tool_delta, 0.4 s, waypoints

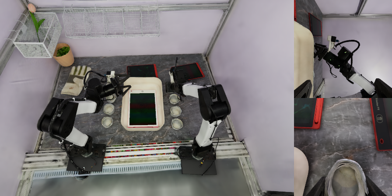R 182 872 596, -15 80 58, 98 5 19, 61. L -88 704 506, 88 1 48, 1 -100 2, 91. Camera 916, 2 87 50, 100 -2 0

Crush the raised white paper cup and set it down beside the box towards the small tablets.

R497519500491500503496 L500500500500500500501
